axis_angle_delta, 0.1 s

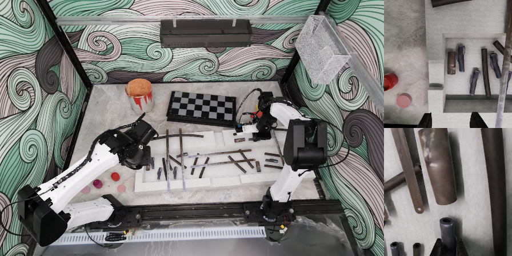R 314 -298 69, -1 8 -100, 100 -5 -1, 12. L 183 198 156, 28 1 -96, 5 -100 0, 36. Camera -180 21 918, 55 -3 -83, -4 -100 1

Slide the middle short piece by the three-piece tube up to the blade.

right position: 0.4 -3.3 1.3; rotation: 0.00 -0.22 0.98 2.7; gripper: 0.0
left rotation: -0.55 0.74 -0.39 0.1; gripper: 3.6
